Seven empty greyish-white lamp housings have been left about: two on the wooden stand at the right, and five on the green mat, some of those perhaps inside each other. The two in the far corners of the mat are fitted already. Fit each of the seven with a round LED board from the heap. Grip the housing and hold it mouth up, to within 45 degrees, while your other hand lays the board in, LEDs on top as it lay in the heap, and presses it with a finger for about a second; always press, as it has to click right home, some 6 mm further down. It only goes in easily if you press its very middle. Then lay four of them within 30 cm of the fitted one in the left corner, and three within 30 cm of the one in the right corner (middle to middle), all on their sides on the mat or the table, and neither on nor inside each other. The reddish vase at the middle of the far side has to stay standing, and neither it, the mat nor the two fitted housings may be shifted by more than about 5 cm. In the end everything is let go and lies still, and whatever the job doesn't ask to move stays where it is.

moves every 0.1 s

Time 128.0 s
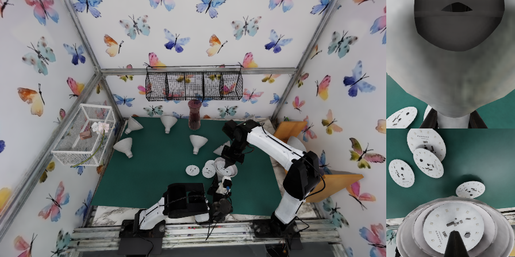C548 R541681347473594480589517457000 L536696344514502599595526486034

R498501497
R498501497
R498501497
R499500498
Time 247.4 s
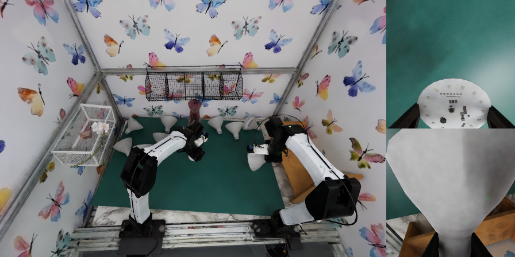C548 R594677357509598515518484597034 L504690371523595520570499429078

R445506520508498524490 L489464497502508494500
R446505520508498524490 L490466496502507494500
R444505520507498525490 L490465496502507494500
R443505521507498526490 L490466495502508494500
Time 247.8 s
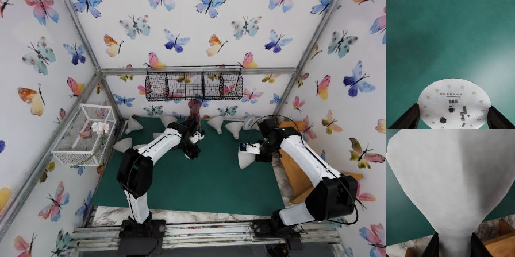C548 R581680360492598520518481597034 L499686372524595520567498426078

R444504520507498525490 L490466495502508494500
R442504521506497526490 L489466495502508493500
R440503522506497526490 L489466494502508493500
R442502522506496526490 L490467494502507493500
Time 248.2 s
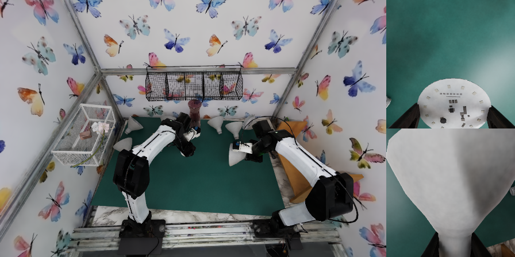C548 R568682364475594525520480596034 L494682373527595518563497423078

R441502521505496526490 L490467493502507493500
R440501521505496527490 L490467493502508493500
R441499520505495526490 L491467493502508494500
R440498520505495527490 L490467493503508494500
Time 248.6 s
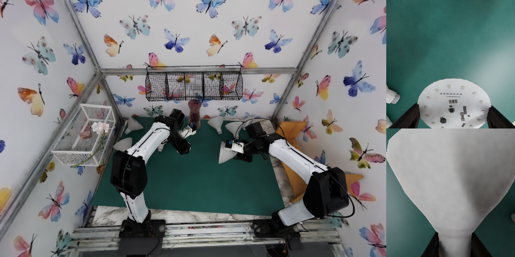C548 R555685367459587527521480596034 L488678374529594517560496420078

R439496520505494528490 L490467492503508493500
R442495518505494527490 L491469491502507493500
R440494517505494527490 L490469491502507493500
R439492517506493528490 L491468491503508493500
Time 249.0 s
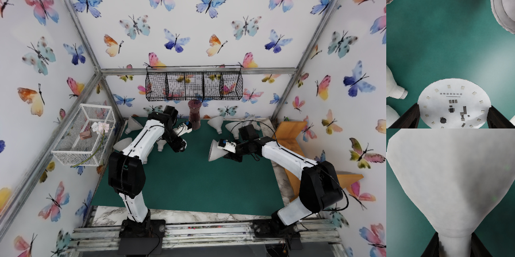C548 R542687371443577528522481596034 L483674375531594516557496418078

R443490516506493527490 L492470490503508493500
R442489515506492528490 L492469490503508493500
R441487515506492529490 L492469490503508493500
R445485513505492527490 L494470490503507493500
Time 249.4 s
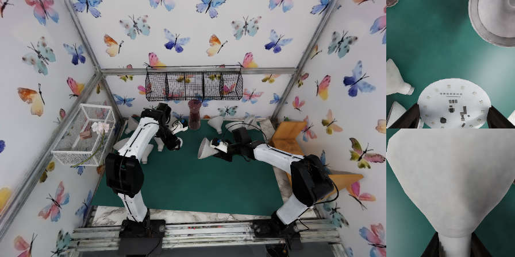C548 R528689374429565528522483596034 L478670375533593516553496415078

R444485511505491527490 L493471490503507493500
R443483510506491528490 L492472490503508493500
R449484508506491526490 L495473490503507493500
R448484506505490527490 L495475491503508493500
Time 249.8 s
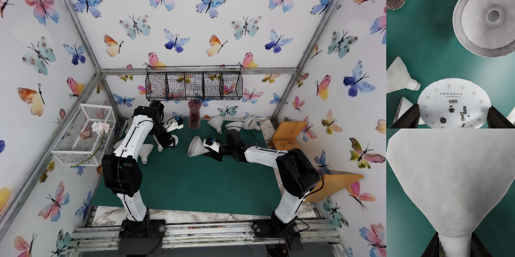C548 R515690377418550526521485597034 L473666376535592516550497413078

R447481506506490528490 L496477490502508492500
R455480505506491525490 L498479491502507492500
R452478504506490526490 L498481491501507493500
R450473505507489528490 L499483492501508493500
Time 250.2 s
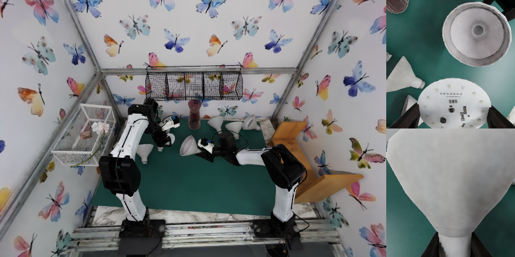C548 R504692378409536523521489597034 L469663376538591517545498411078

R457472504508490525490 L501484492501507493500
R454471502508490526490 L501488493500507493500
R453469500509489528490 L501491493499508493500
R461470501509490525490 L504491494499507493500
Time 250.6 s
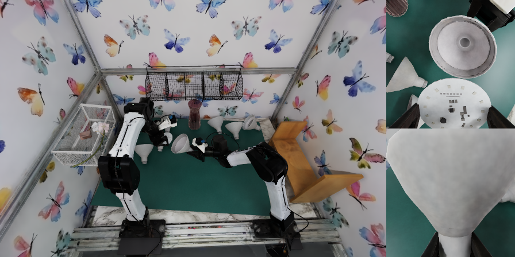C548 R491692380404518520518491598034 L466662376540590516541498409078

R464477496508490523490 L504492495500506493500
R468479494507491522490 L506493495500506492500
R467479495508491522490 L506493496500506492500
R476482493507492517490 L507493496499505493500
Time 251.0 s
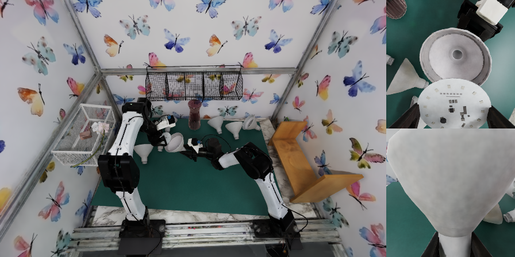C548 R482691381401503516516492598034 L465663376542590515537498407078

R482485491506493514490 L508494496499504493500
R485486492506493512490 L509493496500503493500
R484489493506493512490 L509493496500502493500
R485494492506493510490 L508494497500502494500
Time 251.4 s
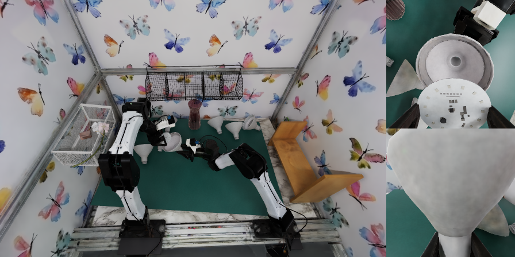C548 R478690381401495514514491599034 L465663377543589514535498407078

R488497491505494508490 L509495497500502494500
R491495491505494507490 L510497496499502494500
R494492492505495506490 L510500495498502494500
R495491492505495506490 L511503494497502494500
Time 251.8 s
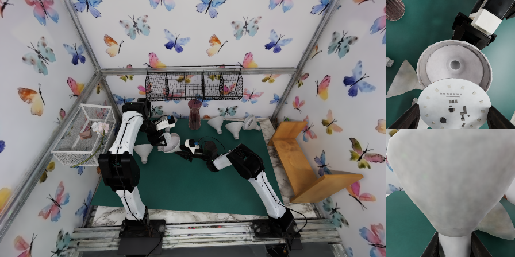C548 R477691380401492513513492599034 L465663377543589514535498406078

R496492492505495505490 L512504493497502494500
R496493492505495505490 L512502493498502494500
R495494492505495505490 L511499494498502494500
R496495493504496504490 L511496495499501494500
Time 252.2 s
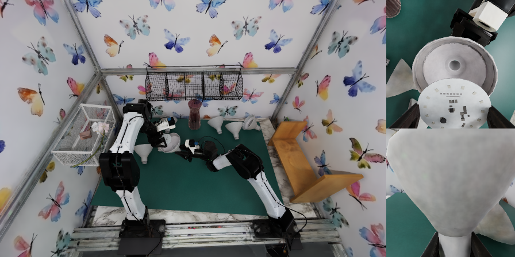C548 R476690380401490511512490599034 L465666376543590512535496406078

R498497494503497503490 L511494495499501494500
R499497497 L511495495499501494500
R500497500 L510494495499501494500
L509495495499501495500
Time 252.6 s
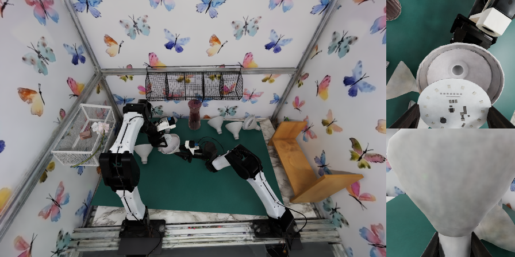C548 R475689378401487507509488599034 L466665376545589512534495406078

L507496495499501496500
R501502501 L505497497
R501502501 L503497497
R501502501 L501498498
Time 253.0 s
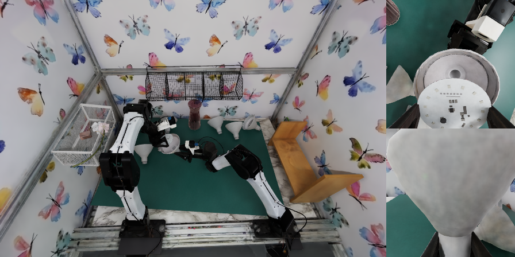C548 R475689378401487507509487599034 L467664376548587512533494406078

R500502501 L500498498
R501502501 L499499498
R501502501 L499499498
R500502501 L499499498
R500502501 L499499498
R500502501
R500502501
R501502501
R500502501
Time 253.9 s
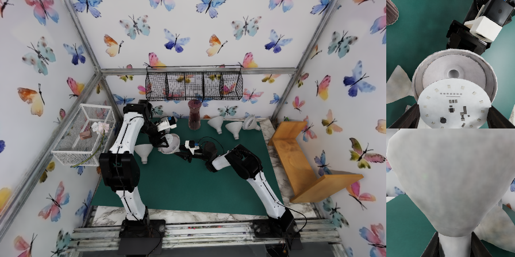C548 R475689378401487507509488599034 L467664375548587511533494406078

R500501501
hold
hold
hold
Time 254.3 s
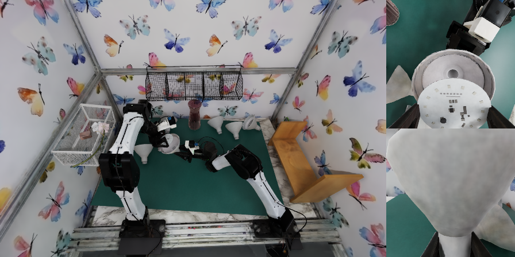C548 R475689378401487508509488599034 L467664375548587511533494406078

hold
L503506502
L507512502500500502500
L510518504
L511520507502499503500
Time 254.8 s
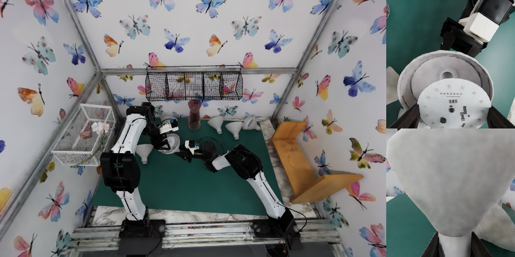C548 R475689378401487508509488599034 L470669373547588507532491406078

L508517510504499503500
L506513511505498502500
L503508512505498501500
L502504510504499501500
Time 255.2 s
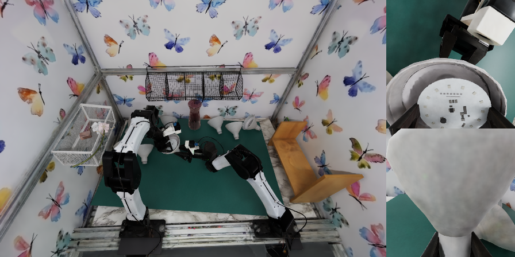C548 R475689378401487508509488599034 L472673374546588508533492406078

L501501509504499501500
L501501507503499501500
L500501507
L500500506
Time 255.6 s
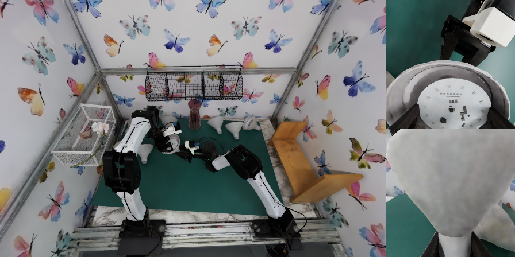C548 R475689378401487508509488599034 L472674375546588509534492406078

L499500506503500501514
L499500506503500501509
L500500505502500501505
hold
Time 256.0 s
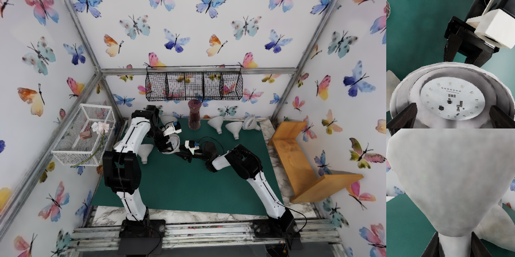C548 R475689378401487508509488599034 L472674376545588511534494406087

hold
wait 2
L498496500
L497492500
L495487500498500503500
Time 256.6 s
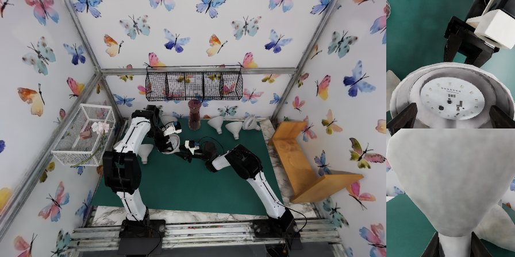C548 R475689378401487508509488599034 L472673376545589511534495406087

L493483499497501506500
L494489498496501506460
L495502496494501504460
L497512494492501503460
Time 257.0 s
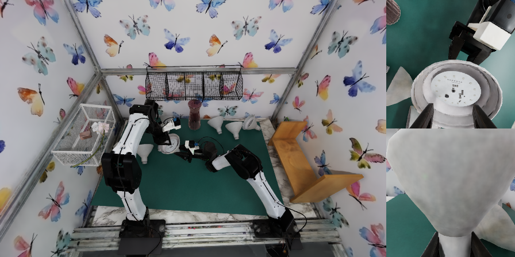C548 R475689378401487508509488599034 L471667377541590513534498406044

L498512496494501502460
L499509498495501501462
L500507499496502501482
L500507500497501501500
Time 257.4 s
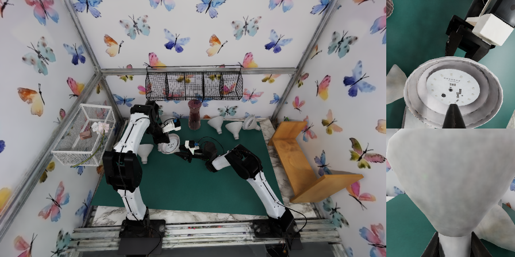C548 R475689378401487508509488599034 L470669376540591509534494406000

L500504500
hold
L501502500
L503505500
L503507501
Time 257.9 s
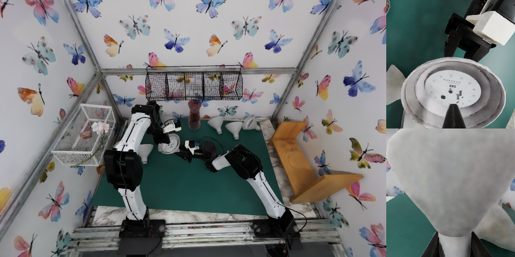C548 R475689378401487508509488599034 L471670376540591508533493406000

L504510501
L503511502
L504511502
L503507503
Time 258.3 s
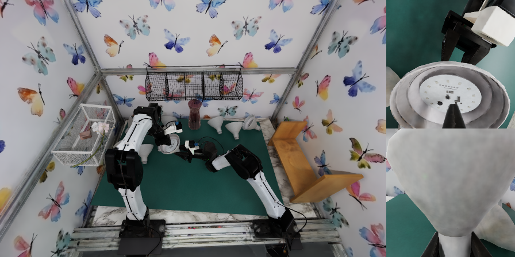C548 R475689378401487508509488599034 L472673375540592506532493406000

L502504503
L500502503
L500502502
L500502501
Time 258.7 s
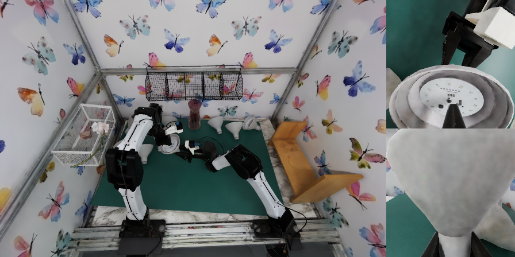C548 R475689378401487508509488599034 L472673376540591507532493406000

hold
hold
L500498500
L499497500
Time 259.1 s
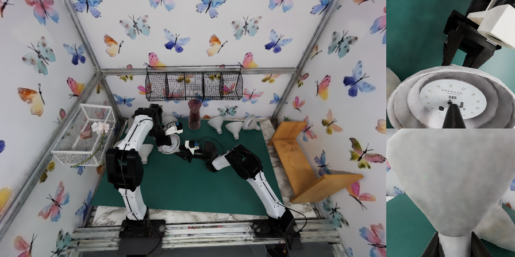C548 R475689378401487508509488599034 L472674376540591507534493406000

L499497499
L499497499
L500497499
L499497499
hold
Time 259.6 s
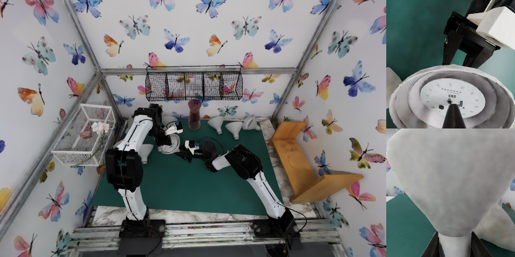C548 R475689378401487508509488599034 L472674376540591508534494406000

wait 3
L500500501
L499501502
L500502503
L501503503
L502505502
L502506502
L502507502
L502507502
